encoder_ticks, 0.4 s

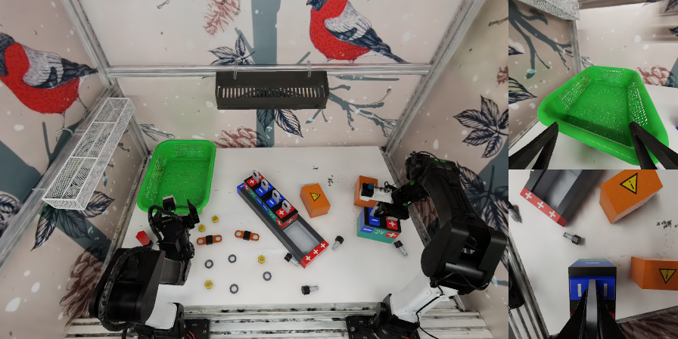R joints -16 97 86 -80 -20 -92, 305 -338 156, 7 32 -94, 96 -27 -2, 8. L joints -5 85 11 69 -24 -1, 354 340 135, 94 32 -12, 32 -95 -2, 90. Camera -111 72 887, 64 -1 -77, -2 -100 0
1865,3152,3030,1139,1823,1004,8,1996,3016,2169,2829,1780,2033,90

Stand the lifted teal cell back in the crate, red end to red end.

1872,3142,3031,1141,1821,1015,0,1996,3016,2169,2829,1780,2033,90
